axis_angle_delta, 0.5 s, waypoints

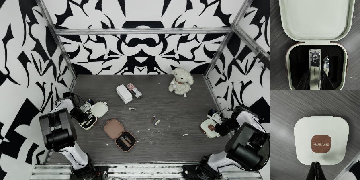R 216 -447 62, 15 9 -98, 52 -85 0, 0. L 315 385 38, 17 -20 -97, -64 -77 4, 17. Camera -122 67 885, 63 -1 -78, -1 -100 1

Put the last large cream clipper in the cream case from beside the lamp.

right position: 0.0 0.0 0.0
left position: 0.1 0.1 -1.1; rotation: 0.07 0.92 0.37 1.0; gripper: 0.0
